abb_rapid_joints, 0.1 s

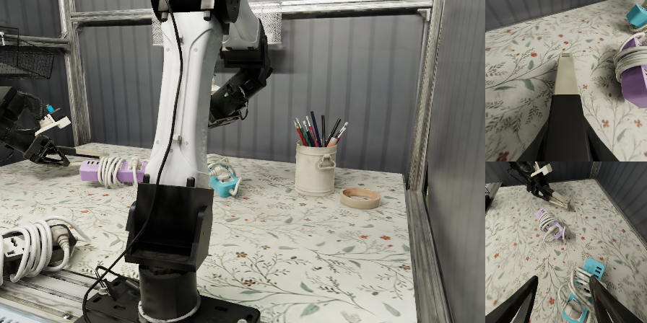R joints 7 111 87 -44 -50 -62, 411 -122 160, 14 79 -60, 98 -18 -1, 69. L joints 11 101 42 8 37 32, 393 277 43, 60 -50 -62, -59 -80 7, 36. Camera -300 -512 298, 90 35 -26, 36 -93 0
T_ROB_R: MoveAbsJ [6.7,111.0,87.3,-44.5,-49.7,-62.3], vmax, fine, tool0;
T_ROB_R: g_MoveTo 68.6;
T_ROB_L: MoveAbsJ [10.7,100.8,41.9,8.5,37.2,31.6], vmax, fine, tool0;
T_ROB_L: g_MoveTo 36.4;

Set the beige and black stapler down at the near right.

T_ROB_R: MoveAbsJ [9.6,114.0,90.3,-44.7,-51.0,-62.6], vmax, fine, tool0;
T_ROB_R: g_MoveTo 69.7;
T_ROB_L: MoveAbsJ [7.5,94.4,47.4,-0.3,39.1,33.7], vmax, fine, tool0;
T_ROB_L: g_MoveTo 0.0;
